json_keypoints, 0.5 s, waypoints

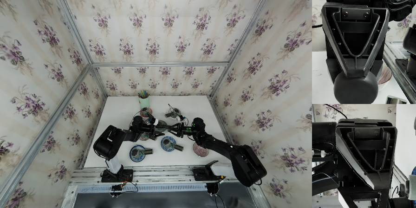R 236 -47 208, 14 98 -11, -3 -11 -99, 31. L 237 -3 194, -17 -99 -1, -98 17 6, 49. Camera -122 58 896, 65 -2 -76, -2 -100 1
{"right": {"points": [219.2, -165.2, 221.8, 236.9, -44.4, 233.5, 235.3, -50.0, 182.9]}, "left": {"points": [257.7, 115.5, 194.7, 203.2, 3.2, 196.1, 271.1, -8.7, 191.9]}}

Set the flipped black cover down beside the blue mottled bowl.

{"right": {"points": [219.2, -165.2, 221.7, 236.4, -46.1, 218.1, 235.8, -48.3, 198.2]}, "left": {"points": [254.1, 88.4, 197.4, 202.1, -24.8, 206.4, 271.1, -35.1, 204.6]}}
